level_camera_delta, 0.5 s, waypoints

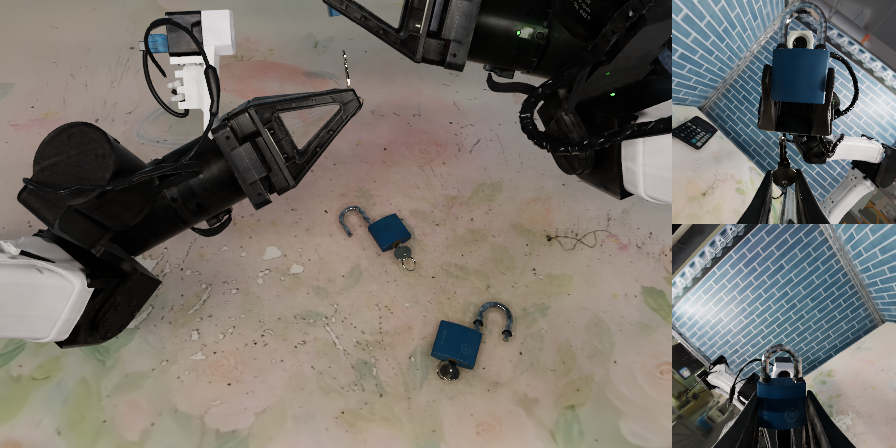R 1 348 430, -98 -16 13, 1 60 80, 37. L -2 415 384, 89 -30 35, 7 -67 -74, 19. Camera 716, -1 83 56, 100 1 0

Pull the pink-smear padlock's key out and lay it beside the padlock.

R480618519481530442463 L420583503476485564494
